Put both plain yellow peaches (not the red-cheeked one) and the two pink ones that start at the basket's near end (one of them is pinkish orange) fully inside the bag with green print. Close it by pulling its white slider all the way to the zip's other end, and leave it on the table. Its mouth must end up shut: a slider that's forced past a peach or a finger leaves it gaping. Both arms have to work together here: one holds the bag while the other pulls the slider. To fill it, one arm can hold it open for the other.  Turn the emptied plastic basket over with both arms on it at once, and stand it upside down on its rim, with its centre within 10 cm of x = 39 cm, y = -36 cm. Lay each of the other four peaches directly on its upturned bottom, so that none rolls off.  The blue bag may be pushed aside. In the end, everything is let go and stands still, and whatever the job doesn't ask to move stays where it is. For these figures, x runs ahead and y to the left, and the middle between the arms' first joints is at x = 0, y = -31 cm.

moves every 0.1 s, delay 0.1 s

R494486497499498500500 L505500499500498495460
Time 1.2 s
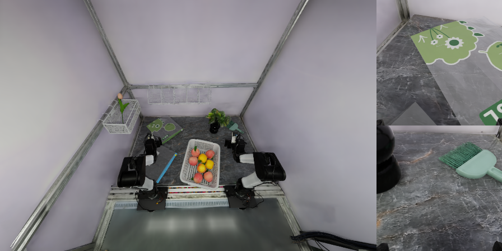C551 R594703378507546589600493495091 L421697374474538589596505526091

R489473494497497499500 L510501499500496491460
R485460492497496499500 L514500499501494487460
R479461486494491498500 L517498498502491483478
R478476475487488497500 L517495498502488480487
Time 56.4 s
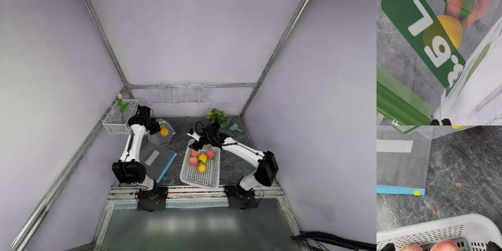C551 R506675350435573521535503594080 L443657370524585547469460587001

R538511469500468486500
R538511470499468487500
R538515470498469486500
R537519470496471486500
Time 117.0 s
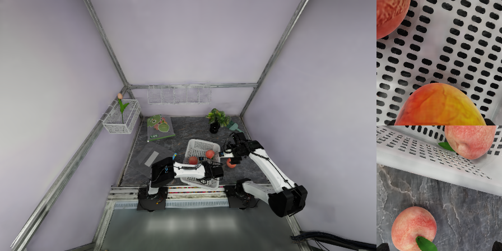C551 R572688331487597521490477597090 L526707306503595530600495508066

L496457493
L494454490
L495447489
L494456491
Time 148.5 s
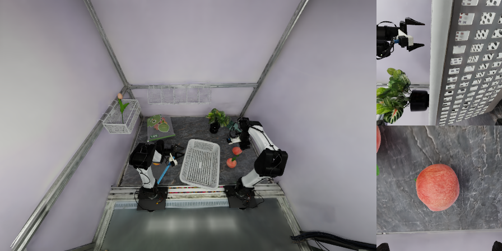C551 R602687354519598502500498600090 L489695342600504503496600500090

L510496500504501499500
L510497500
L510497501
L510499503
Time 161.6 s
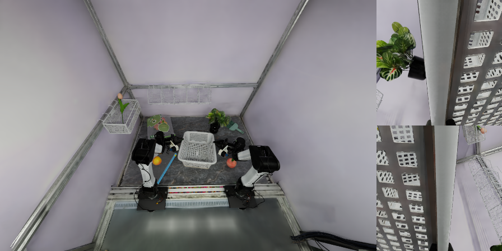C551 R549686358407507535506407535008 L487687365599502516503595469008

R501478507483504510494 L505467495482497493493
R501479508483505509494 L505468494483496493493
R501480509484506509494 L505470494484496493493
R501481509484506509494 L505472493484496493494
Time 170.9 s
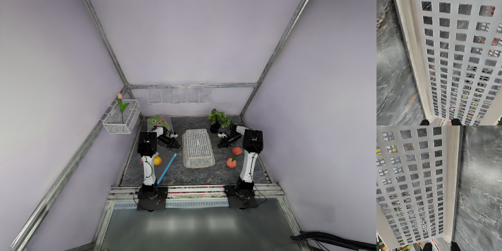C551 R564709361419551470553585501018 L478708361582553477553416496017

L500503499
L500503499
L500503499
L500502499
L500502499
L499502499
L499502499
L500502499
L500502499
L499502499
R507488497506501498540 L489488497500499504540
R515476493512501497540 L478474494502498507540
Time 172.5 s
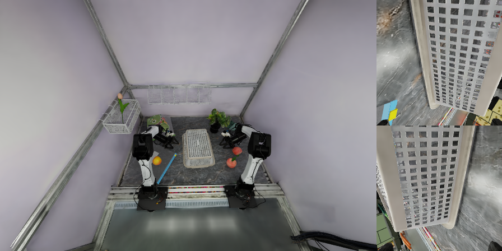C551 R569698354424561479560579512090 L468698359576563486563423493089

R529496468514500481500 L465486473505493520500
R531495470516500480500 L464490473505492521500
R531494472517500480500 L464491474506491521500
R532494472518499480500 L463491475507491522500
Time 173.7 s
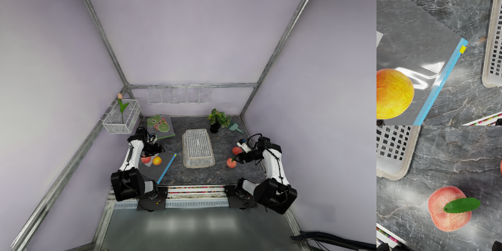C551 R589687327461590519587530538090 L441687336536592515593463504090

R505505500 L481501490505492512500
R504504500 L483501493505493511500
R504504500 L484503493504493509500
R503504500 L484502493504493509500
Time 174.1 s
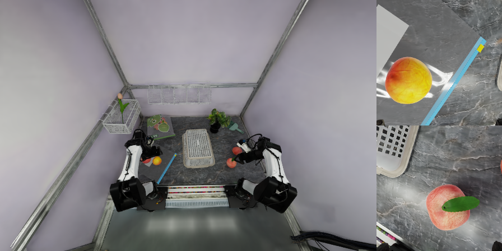C551 R590688327461590517587530540090 L437687332526594520595471510090

R502502501 L485501494504494509500
L487501496504495508500
L487502495504495508500
L487502495504495508500
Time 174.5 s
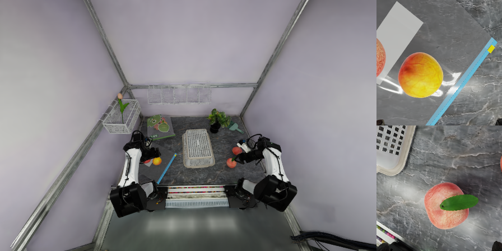C551 R590688327461591516587531539090 L434687329520596522596477514090

L488501496504495507500
L490500499504496506500
L492501501503497505500
L494502501503498504500
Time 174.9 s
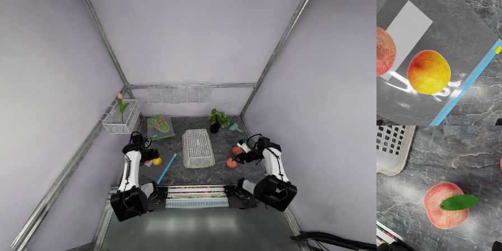C551 R590688327461591515587531539090 L432686328516596524597480516090

L494502502503498504500
L495502502503498504500
L495500502503499503500
L496499502502499502500
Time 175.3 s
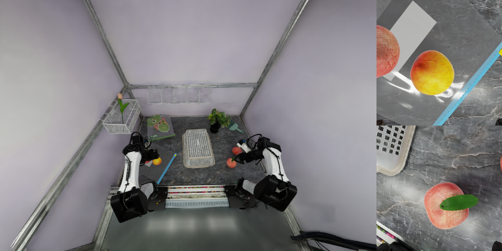C551 R590688327461591516587531539090 L432687328514596525597481517090

L498500502
hold
hold
hold
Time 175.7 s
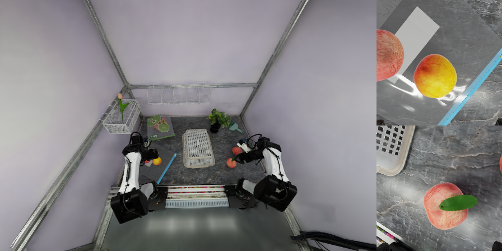C551 R591688327461591516587530539090 L431687328512596527597483517090

hold
R497513499 L502513501
R493526498 L504527502
R490538497 L505537504
R489540499 L504537508
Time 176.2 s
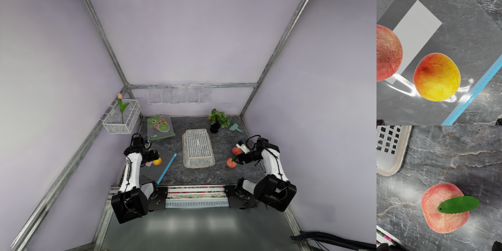C551 R589695325460591513587532538090 L432694327513596524597482519090

R495525504503501499500 L502522511504500501500
R497522508504502498500 L501520513504500501500
R497520509504502498500 L501519513504501501500
R495524506 L502522510
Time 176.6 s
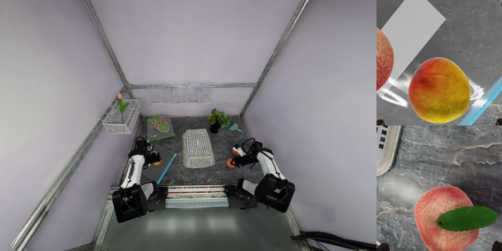C551 R587703326461591514587531538090 L432702328513596525597482519090

R497517504 L501516508
R499515505 L501512509
R498514504 L501510509
R497515502 L502512506
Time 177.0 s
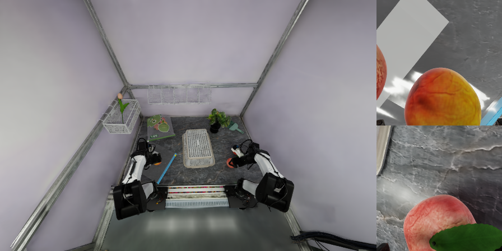C551 R586708327462591516588530538090 L432708330512596526597483518090

R496514501 L502511504
R497512501 L501510504
R497512501 L501509504
R497512500 L502510504
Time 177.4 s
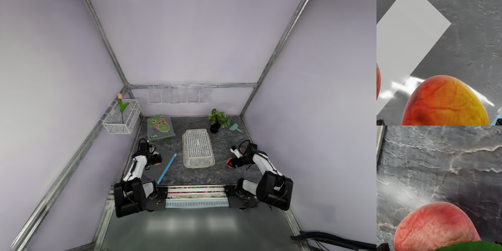C551 R585712327462591516588530538090 L433711330512596527597483518090

R497511500 L502509504
R498508499 L502506503
R498505499 L501503502
R498503498 L502501502
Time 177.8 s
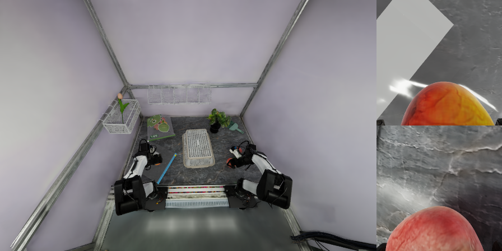C551 R585714328462591516588530537090 L433713331512595527597483518090

R498503498 L502501501
R498503497 L502501500
R498503497 L502501500
R498503497
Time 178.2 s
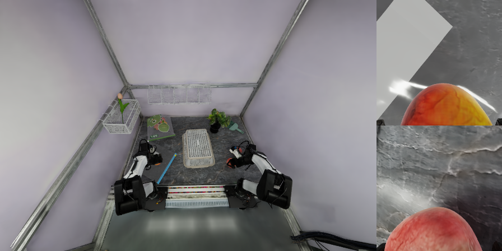C551 R585714328462591516588530537090 L433713331512595527597483518090

R498502498
hold
hold
hold
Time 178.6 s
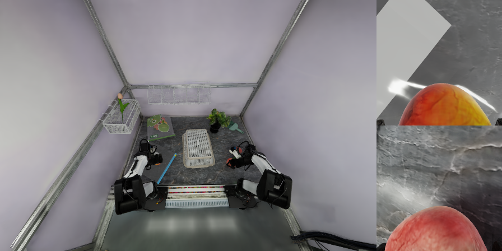C551 R585715327462591516588530537090 L433713331512596527597483517090

hold
R500500500500499500462 L500500501500500500462
R500500500500499500462 L500500500500500500462
R500500500500500500481 L499500500500500500480
R500499500500500500486 L499499501500500500487
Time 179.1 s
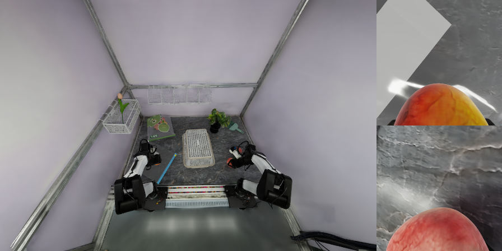C551 R585715327462591516588530537067 L433713331512596526597483517066

R500499500500500500487 L499499501500500500487
R500499500501500500487 L500499501500500500487
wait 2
R503478500 L500477498
R505456500 L501454496
R497440509501498500490 L513444498
R488437515 L526448498500501500490
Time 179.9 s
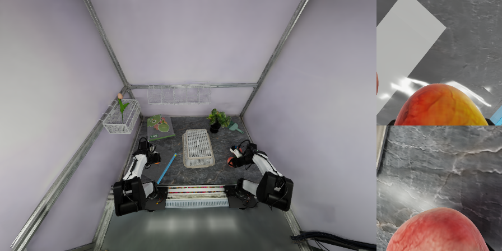C551 R586705330463591519588528539067 L433702333511595530597483516066

R477454514496498501490 L538469494496502499490
R472469512493500502490 L539483494494499499490
R473479515492502501490 L537488498495497500490
R476480520494503500490 L536488503497496500490
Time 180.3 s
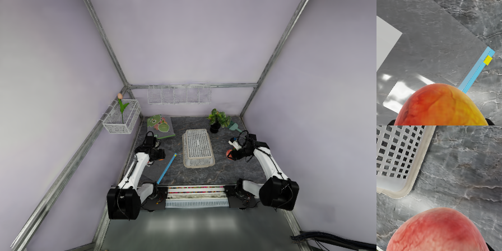C551 R578692335461590517585529545067 L446694333515595528598482509066

R477479525497504499490 L535486507498495500490
R477479528498504499490 L535485509499495500490
R477481530499504499490 L536484510500496500490
R476483531499503499490 L535485510500496501490
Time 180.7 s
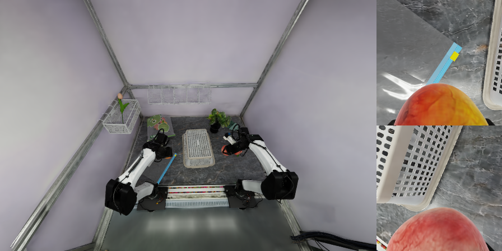C551 R568686342460591513584531545067 L460690335516595525598482508066

R476484531500503499490 L535485510500496501490
R475484533500503498490 L535486510500496501490
R474485534501503498490 L535486510500497501490
R474486534501502498490 L535486509
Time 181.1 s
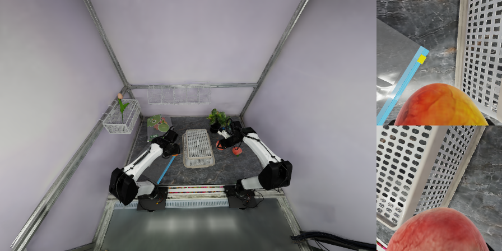C551 R559682351460591511583531546067 L473686339516595525598482506066

R474488533 L535486510500498501490
R474489534 L535486509
R474490533500502499490 L535486509500498502490
R474492533500501499490 L535487508500499502490
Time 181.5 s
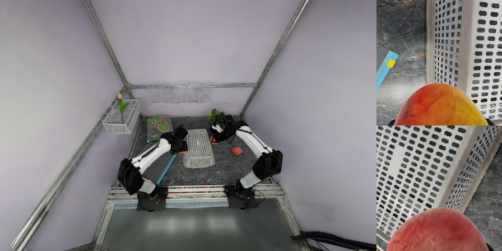C551 R547678362460591511583531547067 L488681343517595525598481505066

R473495532 L535488508
R472497532500501498490 L534489508499499502490
R472500531500500498490 L531500509
R473502531 L527511509
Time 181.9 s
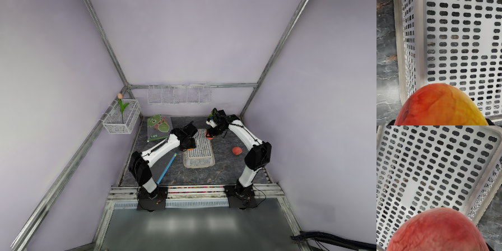C551 R537677372459591510582531548067 L502677346518595525598481503066

R484503522 L515514505499499503490
R488510517 L508517505
R491514512 L504515506
R490516514 L503517506
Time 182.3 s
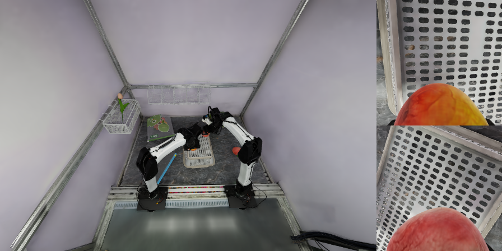C551 R532679376460591509582532548067 L506682347516596524598482503066

R490513515 L501519504
R492512515503501499490 L500513503
R495510514504501499490 L500508503
R496510512504501499490 L499506502
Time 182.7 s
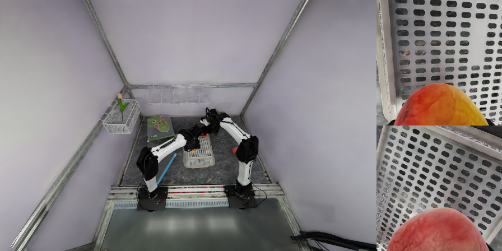C551 R530683378460591508582532548067 L507685348517596524598482503066

R497513510503501499490 L498507501
R497515508 L498507501
R497515509 L498506500
R497514509 L498505500
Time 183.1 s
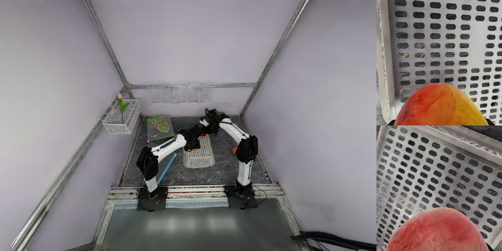C551 R529685378460591509582531548067 L507685348516595525598482503066

R498512509 L499502500
R498510508
R499508508
R499507507
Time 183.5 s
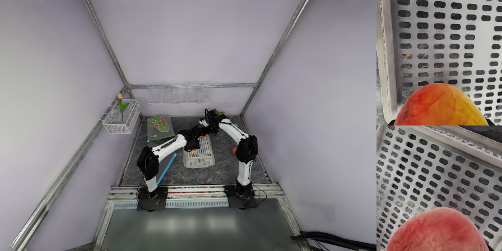C551 R528687379460591510582531549067 L506686348515596525599483504066

R499507506
R500507506
R500507505
R500504504
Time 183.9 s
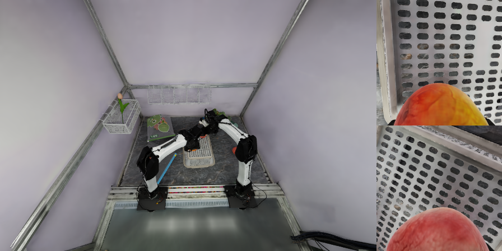C551 R528688380460591510582530548067 L506686348515596525599484504066

R501502502
R501502501
hold
hold
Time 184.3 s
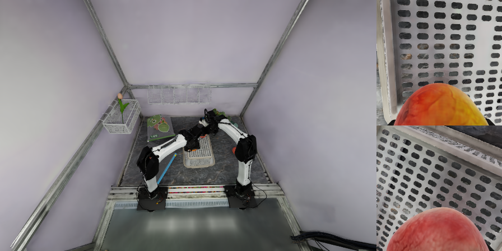C551 R528688381461591511582530548067 L506686348515596525599484504066

hold
hold
R501501499499500500516 L500499500500500500516
R500500499499500500516 L500499500500500500516
R500500499499500500512 L500499500500500500512
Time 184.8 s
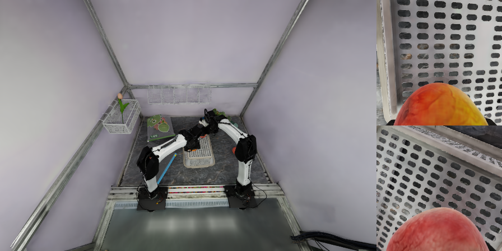C551 R528689381461591511583530548075 L506686348515596525599484504074

hold
R500497499
R500497499
R500497499
R500497500
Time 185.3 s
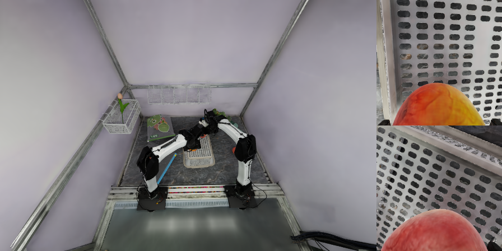C551 R528689381461592510583530548081 L506686348515596525599483504080

R505478498 L498482497
R509459497 L497463495
R517455495 L493452493
R525462491 L487452490
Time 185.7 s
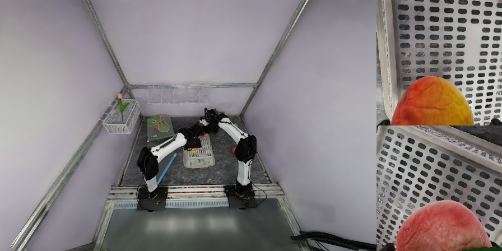C551 R528681381461591512583530548081 L508677349517595527598481503080

R529477487 L482466487498500503500
R534484483 L470477486498500504500
R535486481502497501500 L461485486499500503500
R539491479503497502500 L453492487500500503500
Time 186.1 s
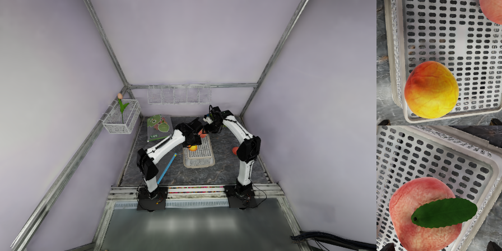C551 R539679377463593509584529545081 L503669346515596525599484504080

R540493481503497502500 L448498489
R539496484504496503500 L451503490501501502500
R539498487504497503500 L455507491501502502500
R541501487504497502500 L459507493502503501500
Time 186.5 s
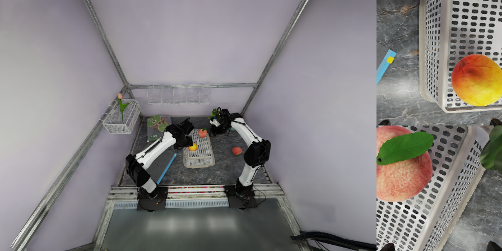C551 R552679371462592507583531546081 L487670343510596524599488506080

R542502488504498501500 L459506494503504500500
R543503488504498500500 L460506494503504499500
R542503487504498501500 L460505494503504499500
R541504486504498501500 L461506494503504499500
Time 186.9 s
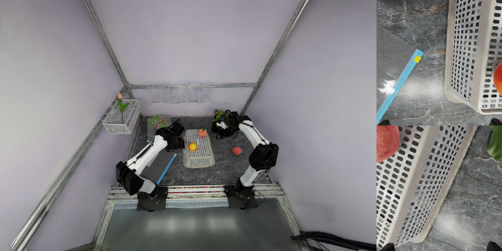C551 R565682368461592508583531546081 L473672341508596525599490507080

R540503485504498501500 L462507494503505500500
R539503484504497501500 L462508493503505500500
R537501484504496501500 L463509493503506500500
R535500483504495502500 L463509493503506500500
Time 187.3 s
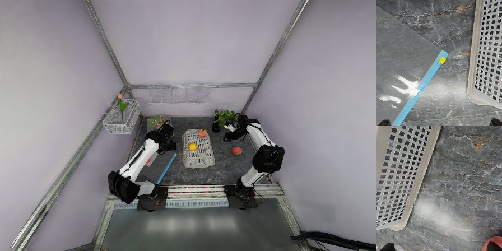C551 R579685365462592509585530543081 L461675340506596526599491508080

R534500482504494502500 L463509493503506500500
R533500480504494503500 L464509493503506500500
R532501479503494503500 L464509493503506500500
R532501479503494503500 L464509493503507500500
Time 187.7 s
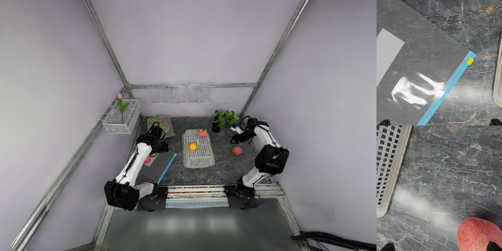C551 R594687360463592511585529544081 L445678337504596526599494509080

R531501479503494503500 L465509494504507500500
R531503479502494503500 L465510494504508500500
R531506479501494503500 L466510494504508501500
R517506484500494504500 L466509495504508501500
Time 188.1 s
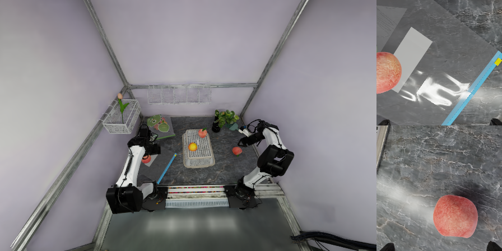C551 R606688356463592513585528545081 L433681335503597526599495509080

R505503489500495504500 L467509495505508501500
R495500494500495503500 L480506497505508500500
R493498495500496503500 L482507498504508500500
R493498495500497503500 L484507499504508500500
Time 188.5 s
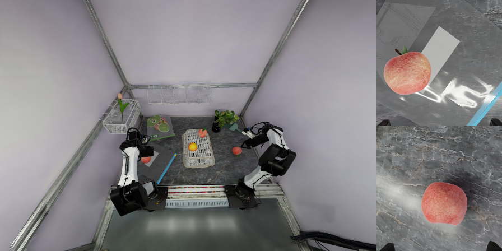C551 R611689354463592512584528546081 L422683333501596527600497506080

R493498495500498503500 L480508498503506499500
R494498496500498503500 L488508499503505499500
R495499497 L492507500503505499500
R496499498 L493506500503505499500
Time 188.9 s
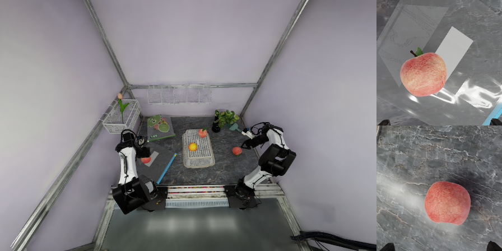C551 R610689353461591511583529548081 L416684332501596527600498505080

R498499499 L491506499503504499500
L492507500502503498500
L495506500503503498500
L495506500503503498500
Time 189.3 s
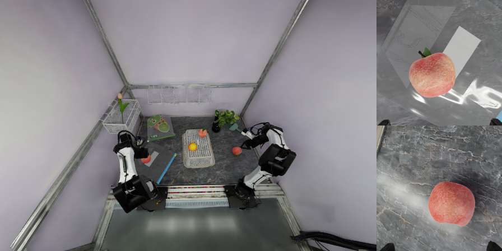C551 R609689353459591511582531548081 L412685332501596527600498504080

L495505500503503498500
L496505500503503498500
L499505501502503498500
L501503501503502498500
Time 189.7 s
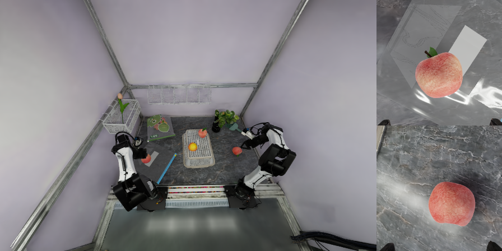C551 R609689353459591511582531548081 L409686332501596528600498503080

L503503501503502498500
L503503501503502498500
L503503501503502498500
L503503501503501498500
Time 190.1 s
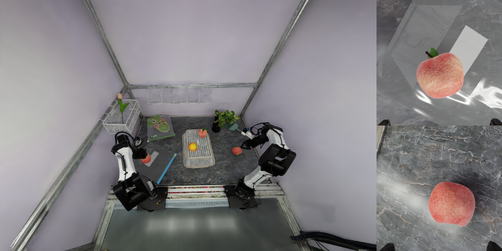C551 R609689353459591511582531548081 L409686332501596528600498502080

L503502501
L502500501
L501498501
L500497500
